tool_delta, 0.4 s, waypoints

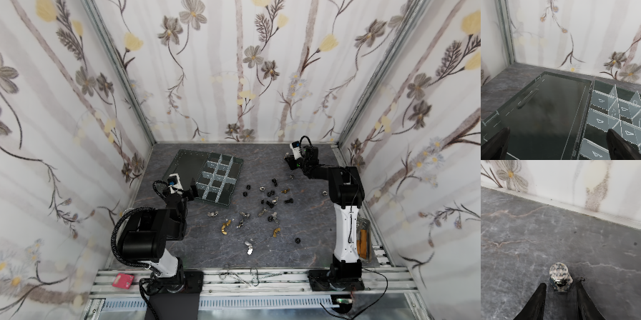R 296 877 738, -39 52 76, 90 4 44, 28. L -250 775 499, -11 16 98, 98 -12 13, 93. Camera 907, 1 77 63, 100 -2 0

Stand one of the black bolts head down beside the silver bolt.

R539472452519485482501 L500500500
